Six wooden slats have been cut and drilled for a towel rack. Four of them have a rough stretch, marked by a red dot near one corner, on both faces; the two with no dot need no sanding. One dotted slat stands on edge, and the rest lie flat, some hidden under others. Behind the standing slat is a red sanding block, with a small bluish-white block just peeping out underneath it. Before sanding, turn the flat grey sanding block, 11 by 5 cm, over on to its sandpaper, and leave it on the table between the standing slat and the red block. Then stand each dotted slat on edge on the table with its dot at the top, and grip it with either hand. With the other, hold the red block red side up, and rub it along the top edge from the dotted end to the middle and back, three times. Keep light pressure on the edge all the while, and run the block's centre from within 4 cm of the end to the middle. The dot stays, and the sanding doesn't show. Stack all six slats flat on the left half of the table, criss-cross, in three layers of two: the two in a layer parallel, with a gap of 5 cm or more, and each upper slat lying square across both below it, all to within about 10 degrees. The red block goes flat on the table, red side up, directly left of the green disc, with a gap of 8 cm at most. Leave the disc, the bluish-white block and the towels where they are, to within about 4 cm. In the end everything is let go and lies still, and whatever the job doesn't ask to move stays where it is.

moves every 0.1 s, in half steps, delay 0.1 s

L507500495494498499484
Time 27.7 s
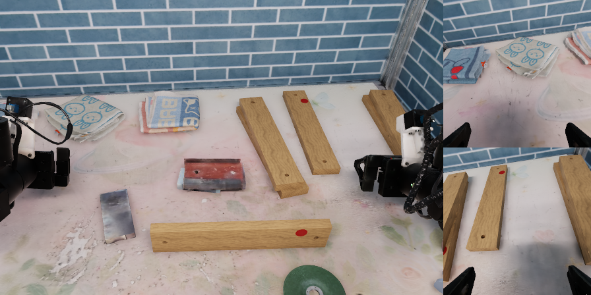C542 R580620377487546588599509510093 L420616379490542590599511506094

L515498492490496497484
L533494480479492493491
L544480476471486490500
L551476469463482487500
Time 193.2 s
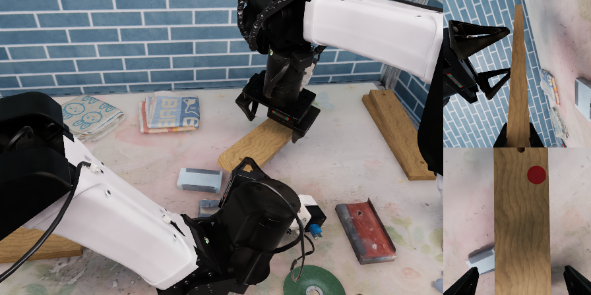C542 R526603383504596529584513447087 L515600358507511599473596491018

R502504498 L504476503504498486490
R502506498 L504478503504498486490
R501496496 L502478502504498486490
R501488494 L502480502504498488490
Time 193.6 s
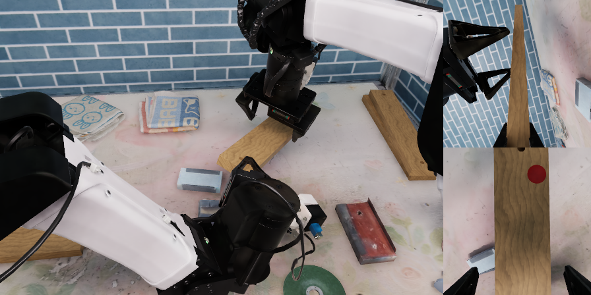C542 R527603383504596529584512447087 L515600358507511599475596491018

R500462488 L494482499498498488490
R501444482 L486486496492500487490
R513436480500498498500 L475494490480506483490
R525438479 L467502487470512482490
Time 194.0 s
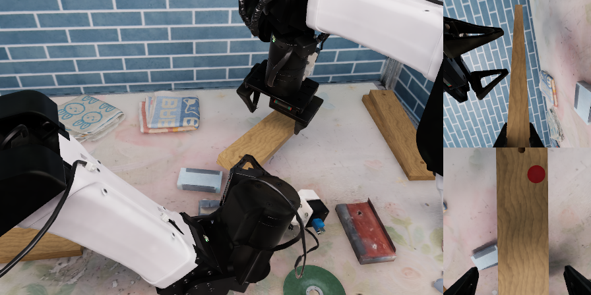C542 R527596383504595530584513447087 L514598358508512599483598490018

R551450483499492496500 L462516485463516479490
R572448494501488496500 L462534481456520480490
R587446502503486496500 L461550476450522483490
R590442505504484499500 L459556472448526483490
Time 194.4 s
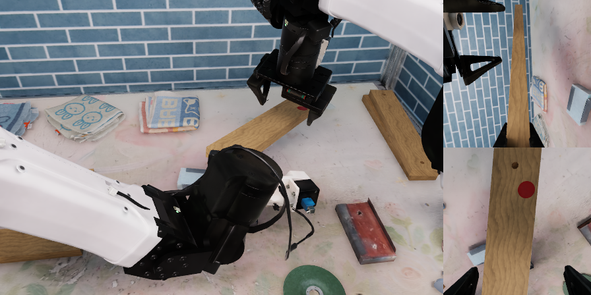C542 R535592382506596527586509449087 L509595358517524595499597476018

R580440503506480499500 L458554468446526480490
R574440502506478501500 L460548466448526479490
R571444500506476501500 L465544465449526477490
R569450498506476501500 L467542461449526477490
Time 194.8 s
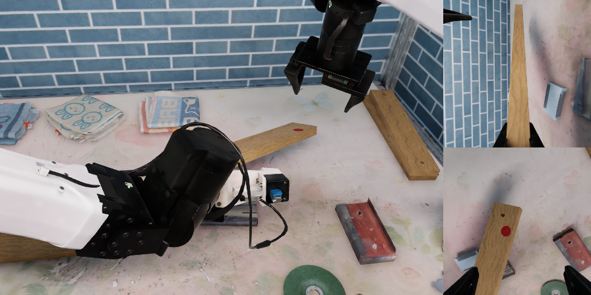C542 R549586385506596528589507454087 L502599356530541586508589455018

R556472477508474499500 L467542459449528475490
R540488461508470499500 L470540457447528474490
R524512443508466499500 L472538456447530472490
R515522448512466500500 L474536452447532472490
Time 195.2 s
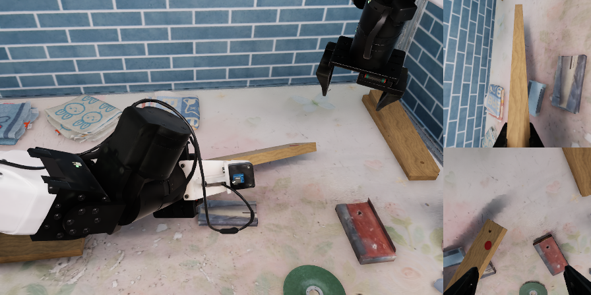C542 R558586380506596526593504462087 L496601354541552575515577438018

R511532451514464500500 L477534448450532471490
R514534458518466501500 L479534445450534471490
R513534461518466501500 L482532441448536468490
R513534461520466501500 L484528439448538466490
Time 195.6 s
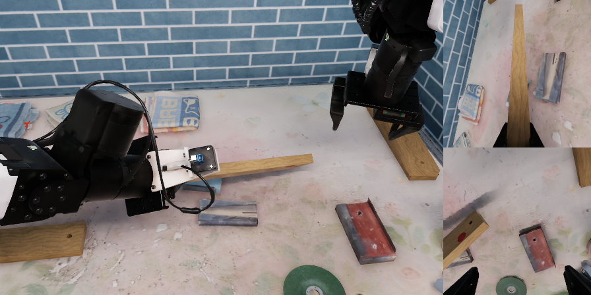C542 R562594368504596526597502478087 L489604353554559560521560423018

R511534461520466501500 L485526435448540465490
R512536459518466501500 L487522432449540463490
R512536459518466501500 L488520428447542460490
R512538459518466501500 L490520424447544460490
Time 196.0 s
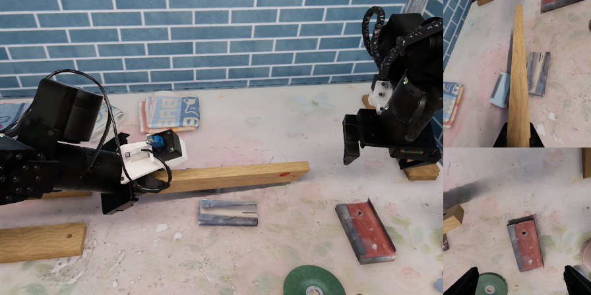C542 R566603358503596529600499493087 L482606352566560545524540412018

R509544463516468500500 L491524420445546460490
R506542471516472500500 L495526421447546460490
R500528488514478502500 L507514424458542466490
R496526501514484504500 L514512431468538467490
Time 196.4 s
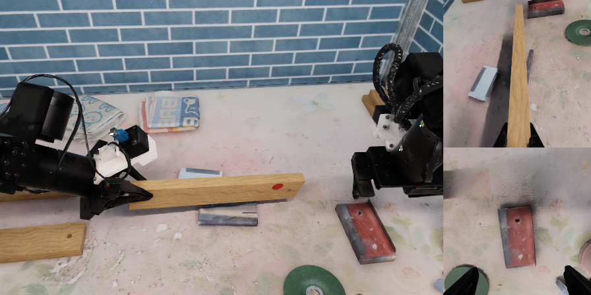C542 R569611349501595530600497506087 L476611349576559528522518404018

R492526511513490506500 L519512438476534468490
R493530509513492506500 L518518444476532470490
R493528507511494506500 L516520446478528473490
R492516511511496506500 L516510446482526473490
